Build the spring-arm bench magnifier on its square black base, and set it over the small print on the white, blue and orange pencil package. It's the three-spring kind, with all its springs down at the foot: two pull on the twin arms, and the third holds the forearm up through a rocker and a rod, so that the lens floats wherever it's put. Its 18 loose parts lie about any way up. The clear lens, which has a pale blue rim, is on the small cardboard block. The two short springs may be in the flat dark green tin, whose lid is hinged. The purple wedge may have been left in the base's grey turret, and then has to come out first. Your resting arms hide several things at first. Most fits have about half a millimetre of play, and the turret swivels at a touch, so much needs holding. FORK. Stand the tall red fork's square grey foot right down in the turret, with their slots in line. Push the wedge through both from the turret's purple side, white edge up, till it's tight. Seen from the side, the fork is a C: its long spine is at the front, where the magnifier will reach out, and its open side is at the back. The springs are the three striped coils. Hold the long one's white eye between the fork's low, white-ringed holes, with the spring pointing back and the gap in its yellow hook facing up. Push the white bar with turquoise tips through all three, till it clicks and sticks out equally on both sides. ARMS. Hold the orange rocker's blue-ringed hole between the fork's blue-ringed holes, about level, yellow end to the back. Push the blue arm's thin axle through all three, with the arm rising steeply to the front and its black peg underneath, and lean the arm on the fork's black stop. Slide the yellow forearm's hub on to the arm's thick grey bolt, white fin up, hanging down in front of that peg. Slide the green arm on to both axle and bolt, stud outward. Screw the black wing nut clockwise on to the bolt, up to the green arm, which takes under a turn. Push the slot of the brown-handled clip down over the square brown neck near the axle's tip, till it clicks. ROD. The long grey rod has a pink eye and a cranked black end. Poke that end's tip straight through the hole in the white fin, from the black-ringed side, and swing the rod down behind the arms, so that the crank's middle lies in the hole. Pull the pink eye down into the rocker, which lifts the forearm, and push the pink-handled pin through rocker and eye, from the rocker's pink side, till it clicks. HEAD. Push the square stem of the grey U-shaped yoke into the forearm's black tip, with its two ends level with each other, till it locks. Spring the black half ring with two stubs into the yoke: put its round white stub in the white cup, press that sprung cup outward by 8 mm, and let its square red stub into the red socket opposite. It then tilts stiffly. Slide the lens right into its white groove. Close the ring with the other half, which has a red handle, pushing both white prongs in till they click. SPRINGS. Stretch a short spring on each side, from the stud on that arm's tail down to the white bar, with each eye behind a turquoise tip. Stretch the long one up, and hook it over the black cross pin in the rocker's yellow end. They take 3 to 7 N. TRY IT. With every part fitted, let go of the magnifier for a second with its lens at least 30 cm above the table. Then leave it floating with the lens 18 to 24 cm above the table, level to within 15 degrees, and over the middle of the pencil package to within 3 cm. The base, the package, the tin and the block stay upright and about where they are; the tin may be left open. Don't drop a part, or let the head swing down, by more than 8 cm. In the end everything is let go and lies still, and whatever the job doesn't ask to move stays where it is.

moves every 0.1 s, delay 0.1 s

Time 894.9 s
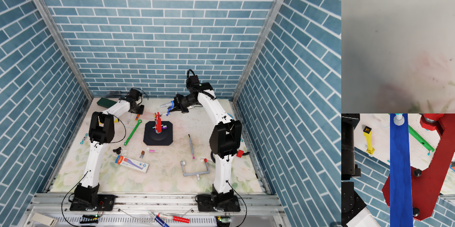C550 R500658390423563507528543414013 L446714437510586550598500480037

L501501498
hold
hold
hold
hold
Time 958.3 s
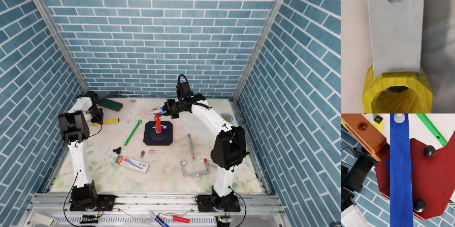C550 R487658383422560517524555420013 L382716409496600508481491598014

L502452491503499501490
L506451503509504500490
L511456513514508499490
L516466520516511498490
L520475523517513497490
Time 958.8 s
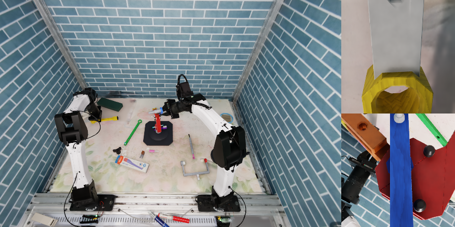C550 R487658383422560517524555420013 L383706408497599512484488598014

L525474526519516496490
L529469527522518496490
L532462528525520497490
L534457528527521497490
L534454528528521497490
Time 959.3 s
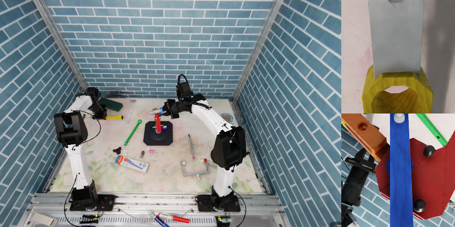C550 R487658383422560517524555420013 L393704412506597525502474597014

L533455527528521497490
L533455525528521498490
L534454523528522498490
L535452521529522499490
L535450519530522499490
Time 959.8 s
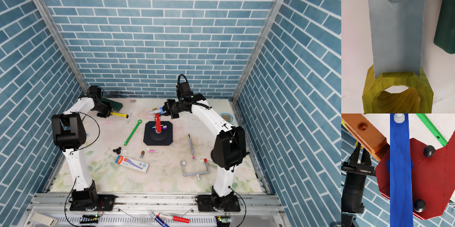C550 R487658383422560517524555420013 L405697416518589543524454586014

L535448516530522499490
L535446515531522500490
L535445513531522500490
L535445510532522500490
L535444507532521500490
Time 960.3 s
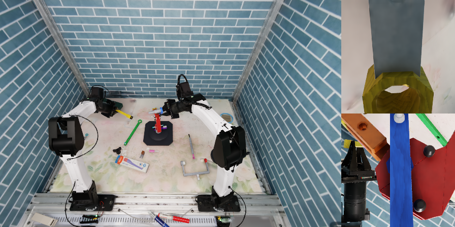C550 R487658383422560517524555420013 L417689417531577555542437565014

L535444505533521500490
L535442503533521500490
L535441501534522501490
L525448504528516500490
L516455506523511500490
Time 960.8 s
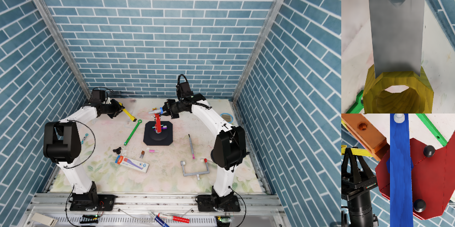C550 R487658383422560517524555420013 L428681413545564563554425538014

L509462509518507499490
L506467507515505499490
L505468506513504499490
L505469506513503499490
L504472506512502499490
